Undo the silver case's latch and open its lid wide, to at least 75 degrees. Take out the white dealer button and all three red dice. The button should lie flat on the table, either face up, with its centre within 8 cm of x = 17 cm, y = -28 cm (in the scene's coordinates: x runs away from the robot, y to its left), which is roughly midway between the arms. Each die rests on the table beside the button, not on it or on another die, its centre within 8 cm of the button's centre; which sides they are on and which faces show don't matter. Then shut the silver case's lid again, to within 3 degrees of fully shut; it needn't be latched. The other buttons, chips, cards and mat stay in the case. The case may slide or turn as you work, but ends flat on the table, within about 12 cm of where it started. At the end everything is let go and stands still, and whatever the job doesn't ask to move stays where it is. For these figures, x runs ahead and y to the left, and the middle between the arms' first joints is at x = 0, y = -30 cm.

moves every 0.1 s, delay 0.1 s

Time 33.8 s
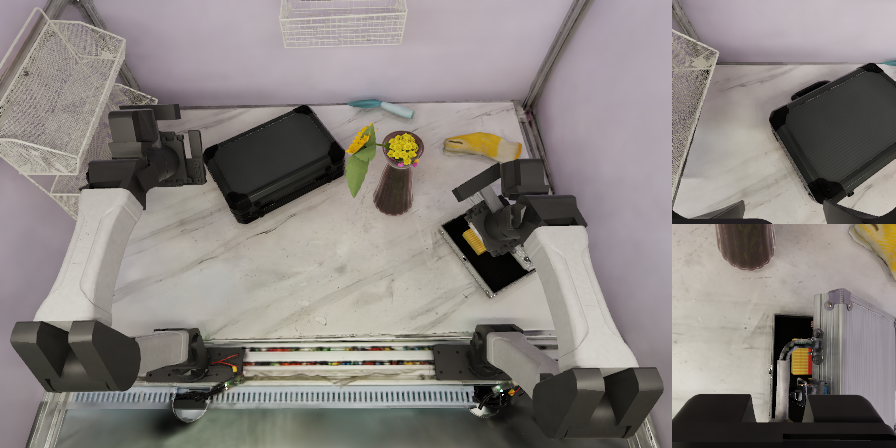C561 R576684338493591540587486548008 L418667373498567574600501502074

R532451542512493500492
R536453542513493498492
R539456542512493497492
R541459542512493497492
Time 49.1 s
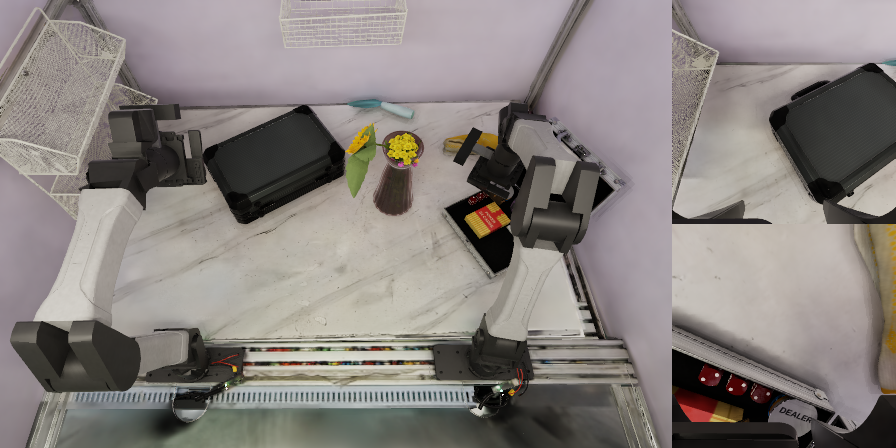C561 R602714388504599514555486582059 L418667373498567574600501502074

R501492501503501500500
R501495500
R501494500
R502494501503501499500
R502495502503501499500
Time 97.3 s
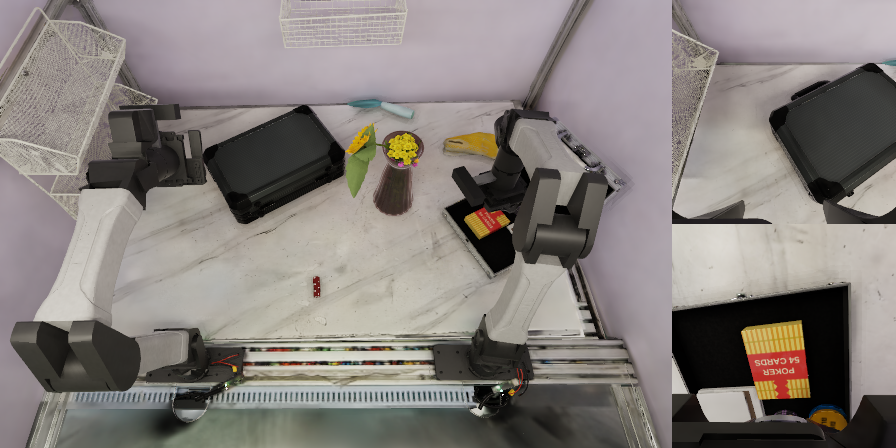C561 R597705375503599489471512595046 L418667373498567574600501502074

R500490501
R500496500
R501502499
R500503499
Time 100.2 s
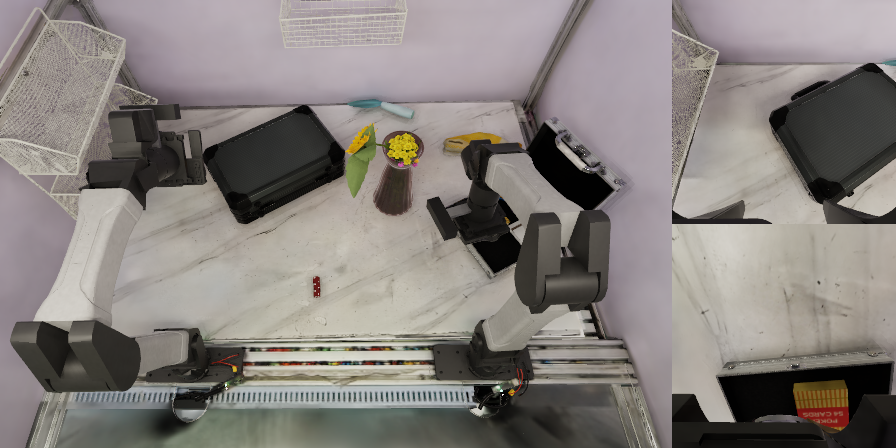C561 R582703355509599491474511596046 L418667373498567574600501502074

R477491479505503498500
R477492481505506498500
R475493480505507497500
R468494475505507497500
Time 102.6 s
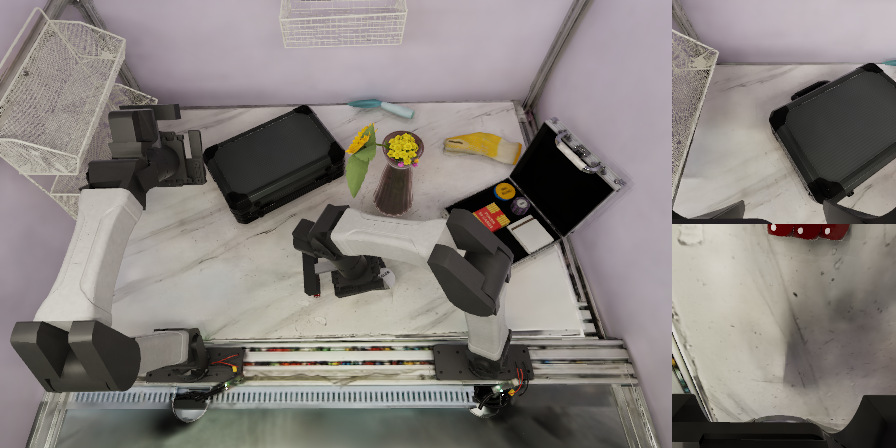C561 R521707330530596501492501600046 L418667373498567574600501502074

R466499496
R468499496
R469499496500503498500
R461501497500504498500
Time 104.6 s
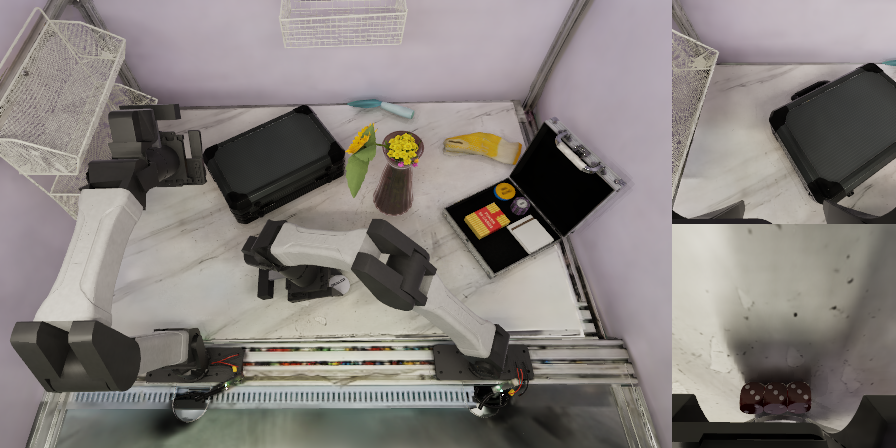C561 R497720331533594503497498600046 L418667373498567574600501502074

R497503496
R497503496498500501529
R497503497498500501529
R497503496498499501520
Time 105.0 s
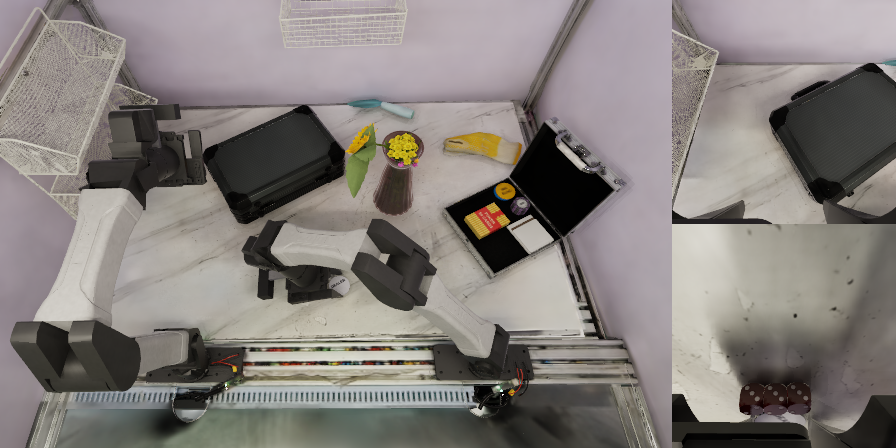C561 R497720331533594503497498600053 L418667373498567574600501502074

R498502496
R498502496
R498502496
R498502497
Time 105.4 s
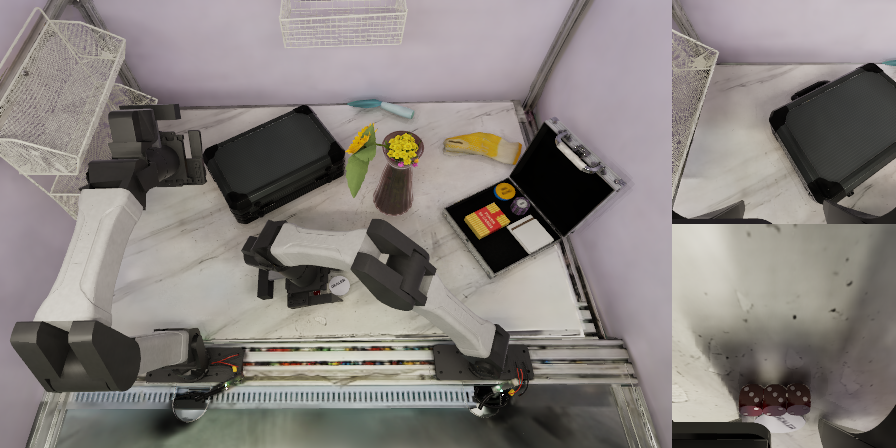C561 R497721331533594503497498600073 L418667373498567574600501502074

R498502497
R498502497
R499502497
R499501497
R499501498
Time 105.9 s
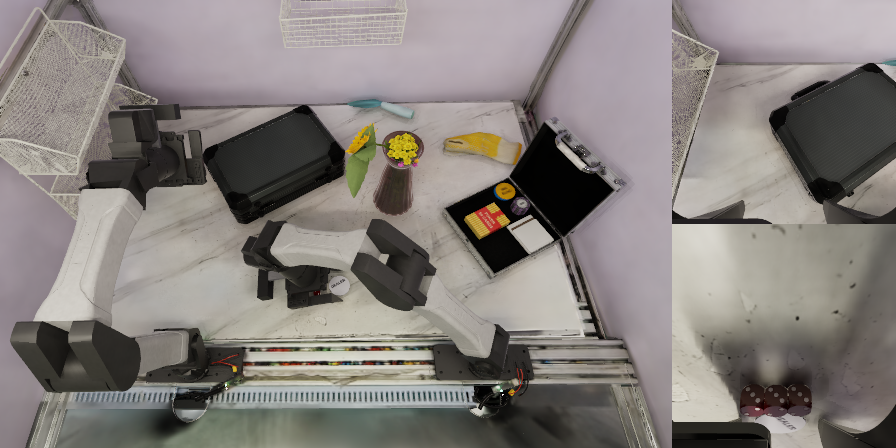C561 R497721331533594503496498600073 L418667373498567574600501502074

R499501498
R499501498
R499496498
R499491498
R504476498500501500500
R508460499502502500500
R522455499507504502500
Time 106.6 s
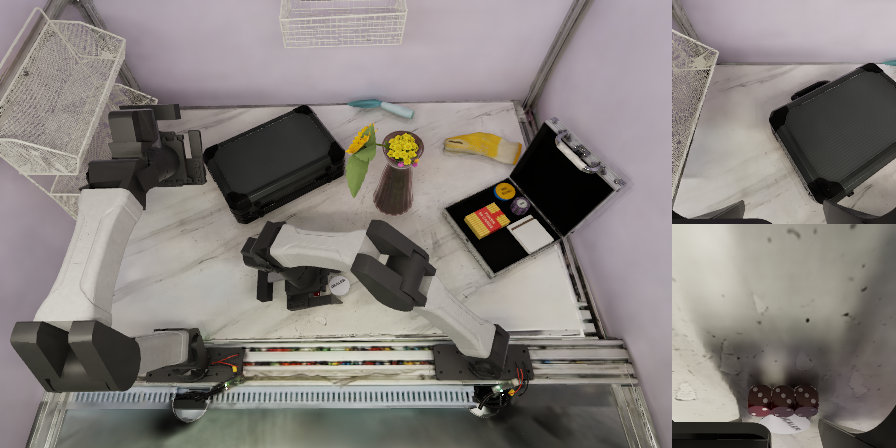C561 R496721330533594500496501600073 L418667373498567574600501502074

R534451503513507504500
R543449506518508507500
R529459512517507507500
R526467516519507507500
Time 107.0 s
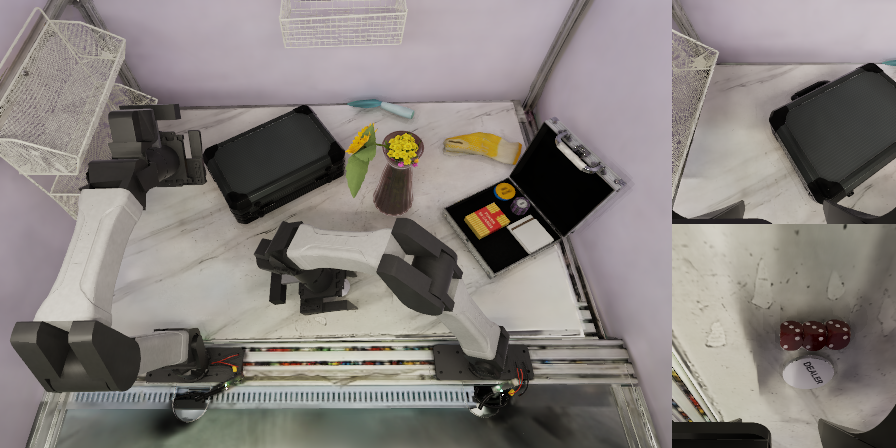C561 R507711324532595500501500600073 L418667373498567574600501502074

R529473517520508506500
R541471514521509505500
R533470516519507505500
R531468518520508507500
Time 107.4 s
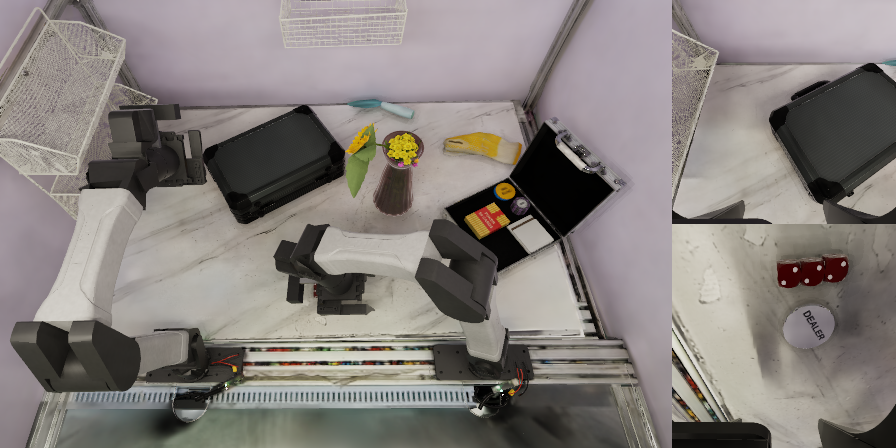C561 R516707322529596507507490599073 L418667373498567574600501502074

R534469519521509507500
R544469516521510505500
R537471516519509504500
R536470518520509504500
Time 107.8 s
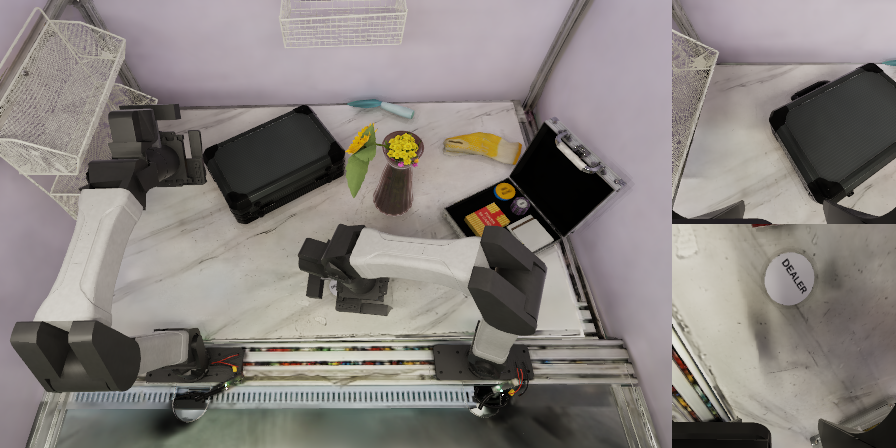C561 R526701322523596516514480597073 L418667373498567574600501502074

R539471519520510504500
R548469519521511503500
R540471519519509502500
R540470521519508502500
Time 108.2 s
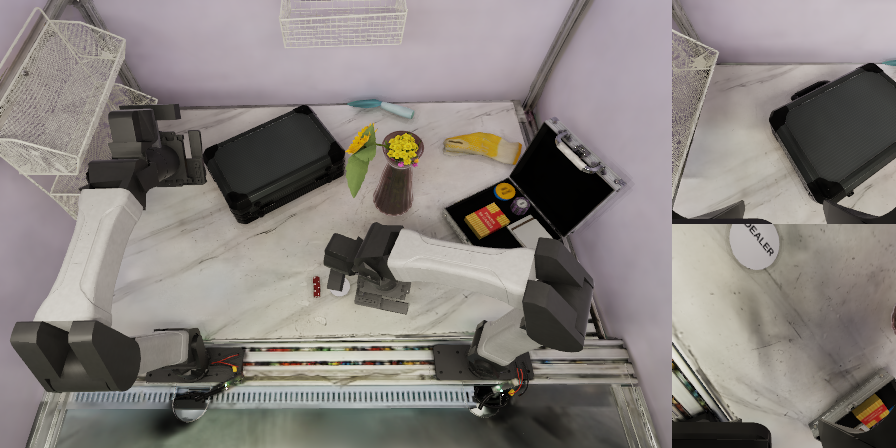C561 R536696323520595525523470593073 L418667373498567574600501502074

R543470522518509501500
R551468524519510501500
R542470521517507500500
R543470522516506498495
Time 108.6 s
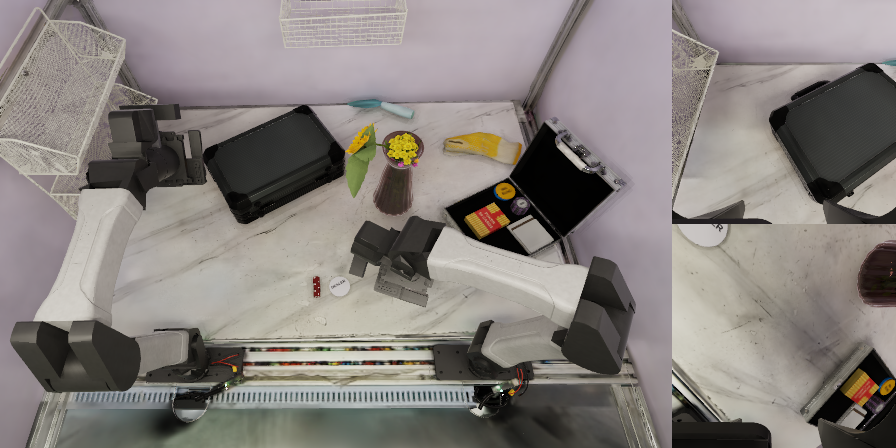C561 R545691326517592534533462586073 L418667373498567574600501502074

R545471524516506497495
R552469526517508498490
R543472522516505497490
R541471522516504497490
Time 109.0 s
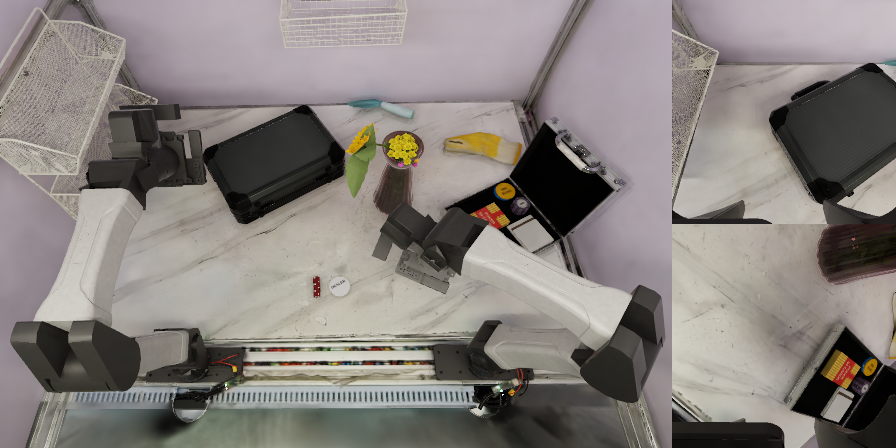C561 R555685331516590542542456579059 L418667373498567574600501502074

R543471524515505497490
R548469527516507498490
R540472521514505497490
R537472519514503498493
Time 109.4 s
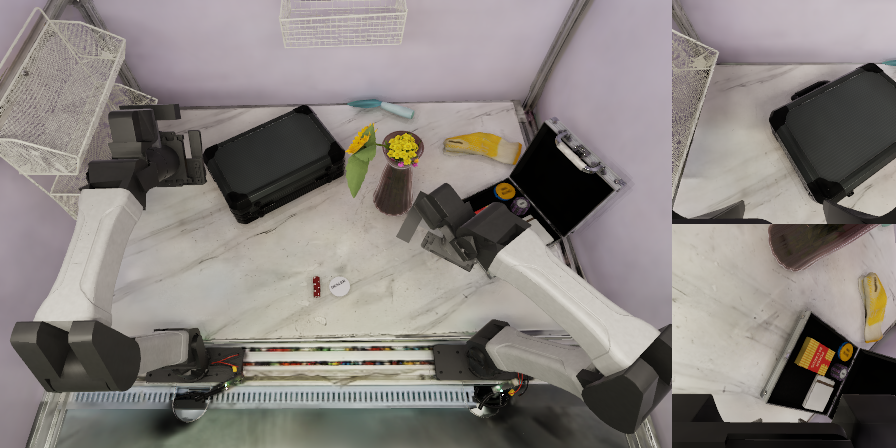C561 R566680337517585549548449571040 L418667373498567574600501502074

R538472520513504498490
R545468522515506499500
R537471517513504498500
R534468518514503498490
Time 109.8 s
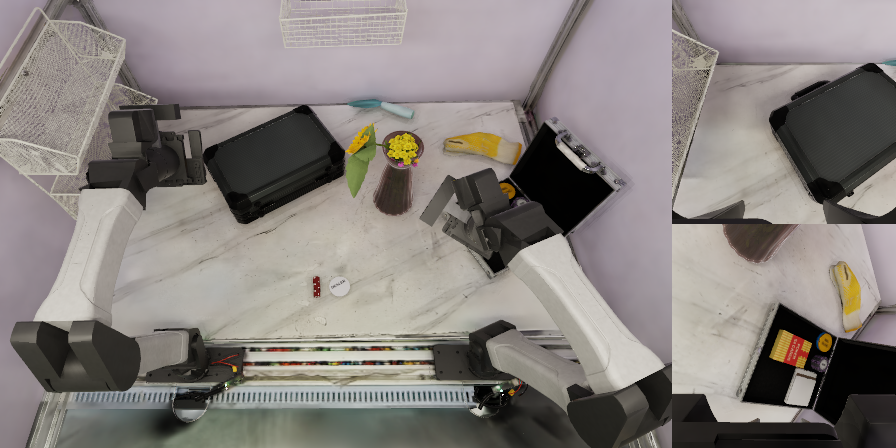C561 R576676342518582555554445564037 L418667373498567574600501502074

R536466519515504499493
R543461521516507500500
R536463517515505498505
R534462518516504498500
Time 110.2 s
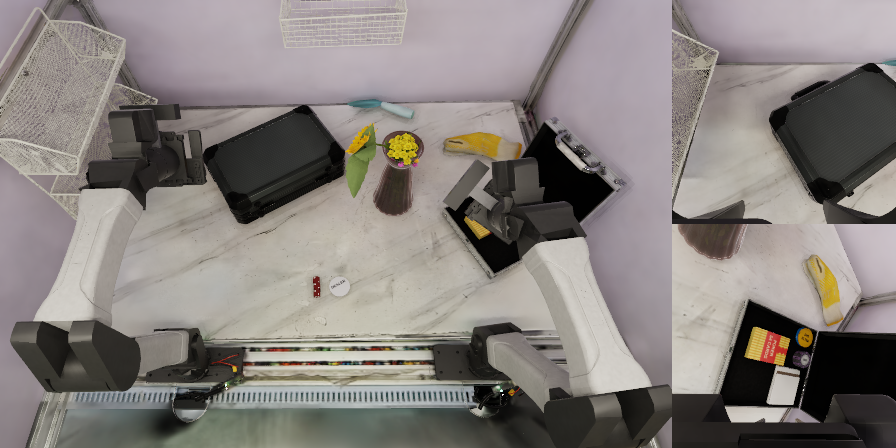C561 R585672347519578560560442555028 L418667373498567574600501502074

R536464518515505498500
R543463519516508499500
R536465515514507498500
R535466515512505497500
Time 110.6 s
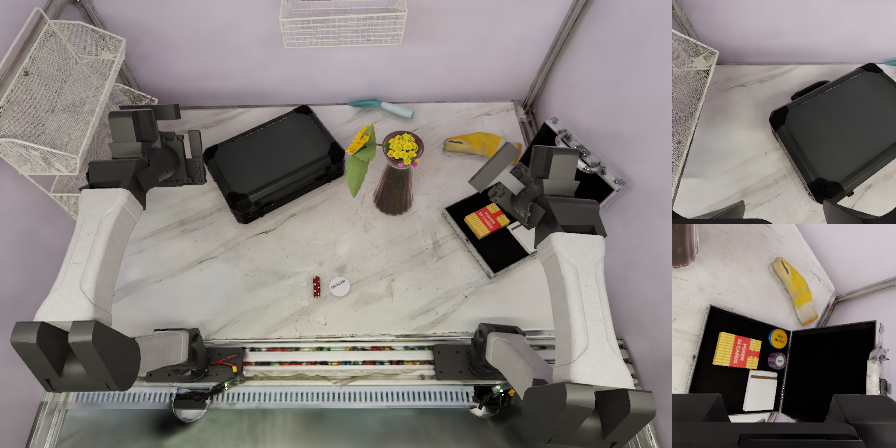C561 R594668352519572566565440547028 L418667373498567574600501502074

R537468514510504496500
R541468514509505496500
R534471508508505495500
R528474506507503494500
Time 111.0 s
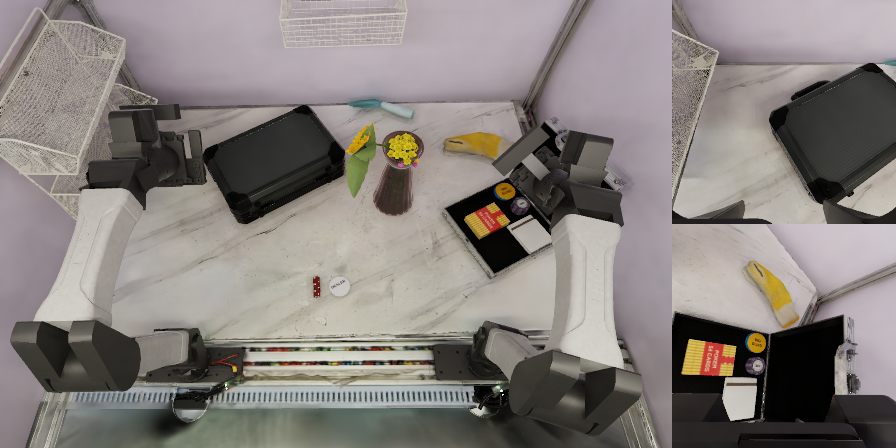C561 R604664359519568571569439540028 L418667373498567574600501502074

R526476503506503494500
R528477502505504494500
R528477501505505494500
R524477499505505493500
